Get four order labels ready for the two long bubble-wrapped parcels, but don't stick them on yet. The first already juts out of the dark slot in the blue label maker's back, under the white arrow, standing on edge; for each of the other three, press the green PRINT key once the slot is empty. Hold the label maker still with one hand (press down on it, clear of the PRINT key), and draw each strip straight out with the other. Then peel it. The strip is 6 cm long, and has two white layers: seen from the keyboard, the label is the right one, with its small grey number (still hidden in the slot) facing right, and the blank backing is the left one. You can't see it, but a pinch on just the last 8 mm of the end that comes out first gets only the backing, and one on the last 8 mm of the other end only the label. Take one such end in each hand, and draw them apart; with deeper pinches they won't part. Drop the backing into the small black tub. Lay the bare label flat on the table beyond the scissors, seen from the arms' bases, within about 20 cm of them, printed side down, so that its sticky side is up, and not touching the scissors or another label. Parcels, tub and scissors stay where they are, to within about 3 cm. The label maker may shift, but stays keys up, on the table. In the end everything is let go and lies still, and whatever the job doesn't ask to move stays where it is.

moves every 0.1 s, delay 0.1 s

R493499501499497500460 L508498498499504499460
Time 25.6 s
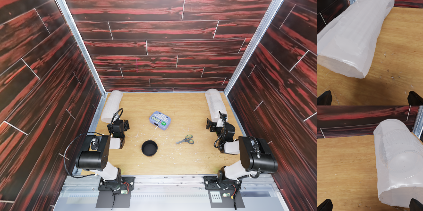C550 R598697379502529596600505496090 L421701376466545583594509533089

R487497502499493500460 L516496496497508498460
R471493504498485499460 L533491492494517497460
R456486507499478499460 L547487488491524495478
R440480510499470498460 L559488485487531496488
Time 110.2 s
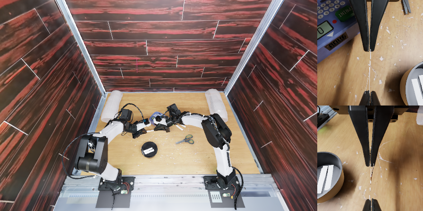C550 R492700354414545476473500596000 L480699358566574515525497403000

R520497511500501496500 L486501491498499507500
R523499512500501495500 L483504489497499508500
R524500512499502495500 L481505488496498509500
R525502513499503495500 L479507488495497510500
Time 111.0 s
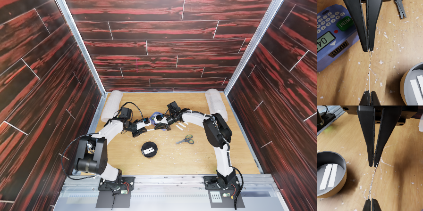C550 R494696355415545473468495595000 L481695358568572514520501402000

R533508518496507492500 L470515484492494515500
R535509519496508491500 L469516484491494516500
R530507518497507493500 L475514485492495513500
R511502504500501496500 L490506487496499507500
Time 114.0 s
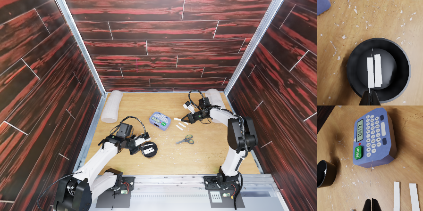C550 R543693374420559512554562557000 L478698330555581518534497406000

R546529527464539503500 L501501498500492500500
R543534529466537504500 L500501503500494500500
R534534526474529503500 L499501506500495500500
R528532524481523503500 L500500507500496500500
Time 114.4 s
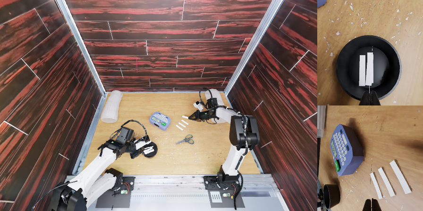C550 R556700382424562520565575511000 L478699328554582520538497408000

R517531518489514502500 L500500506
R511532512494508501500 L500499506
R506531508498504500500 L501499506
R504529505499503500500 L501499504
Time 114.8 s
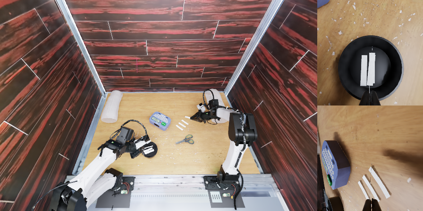C550 R559706386426563522564576498000 L478698328554581521540497409000

R504524502 L501499503
R504521500 L500499502
R504518500
R504517499
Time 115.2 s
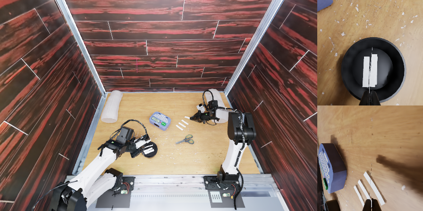C550 R559708387426563524564577498000 L478698329554581522541498409000

R504517498
R504517498497501499500
R504515497497501499500
R503509499
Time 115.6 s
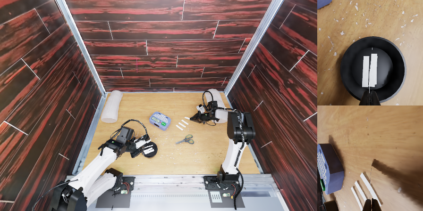C550 R559712387426564523565576496000 L478699329554582521541497409000

R502503500
hold
hold
hold
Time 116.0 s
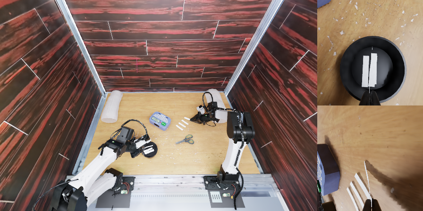C550 R560712387427564523565576496000 L478699329554582521541497409000

hold
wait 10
R500500500500500500515 L500499499500501500518
R500500500500500500515 L500499499500501500518
R500500500500500500512 L500500499500500500513
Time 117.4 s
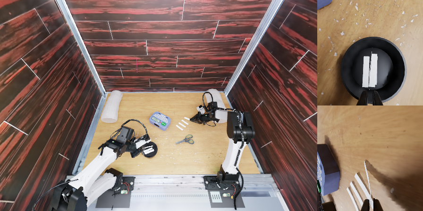C550 R560712387427564523565576496009 L478699330554582522541497409011

hold
L500501498
L500502499
R504499498 L500502499
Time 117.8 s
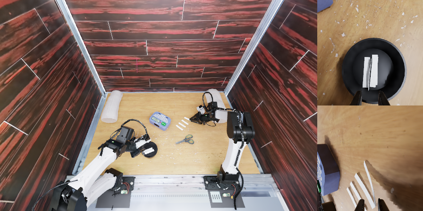C550 R560712387427564523565576496015 L478698330554581522541498409017

R509499497 L499502499
R515498494 L497499499500499499512
R518495492 L496496499500498499512
R515485487500499501515 L493489499501497497506
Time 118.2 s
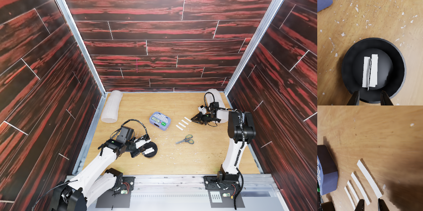C550 R563713386427564524565576495015 L478698330554581522541498409026

R510474483501498501515 L489484499501496496500
R504458480502497502509 L487479500502495495500
R500444477503497502500 L488476500502496495500
R497446479503498502500 L492481498501498495500
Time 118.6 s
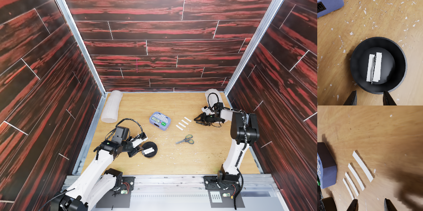C550 R568709383428566523566575493029 L474693330555578528547498412029

R495454480502498503500 L494485497501499496500
R495470485500498503500 L498492496
R496481490499498503500 L500496497
R496486494 L501497498
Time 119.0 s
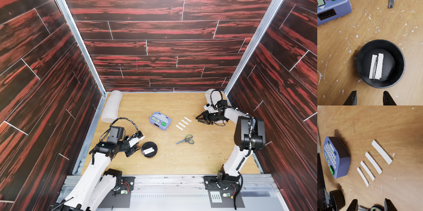C550 R568699379428565523566575494030 L471688330557576531550498413029

R496485497502499502500 L501497500
R497485500503499502500 L500497501
R497485500504499502500 L500497501
R497485501504499502500 L500497501
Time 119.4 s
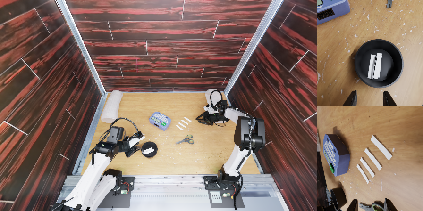C550 R568698377427565521566575493030 L471688329558576530549498413029

R498487501504499501500 L501497501
R498491501 L500498501
R499497500
hold
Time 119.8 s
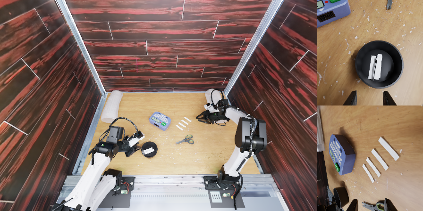C550 R568695378427564523565576496030 L472688329558575531548498413029

hold
hold
hold
hold
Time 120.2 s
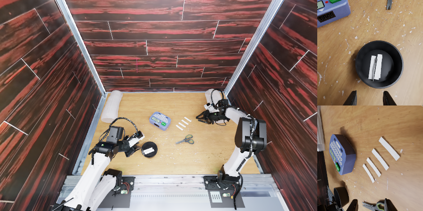C550 R568695378426564523565576496030 L472688330558575531548498412029

hold
hold
hold
hold
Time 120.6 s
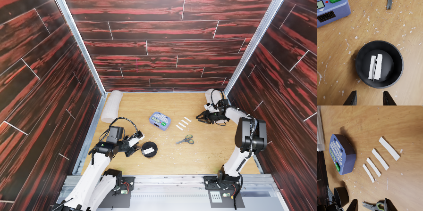C550 R568695378426564523565576496030 L472688330558575531548498413029

hold
hold
hold
hold
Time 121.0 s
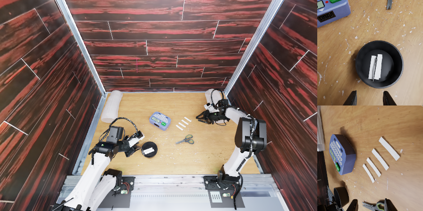C550 R568695378426564523565576496030 L472688330558575531548498413029

done
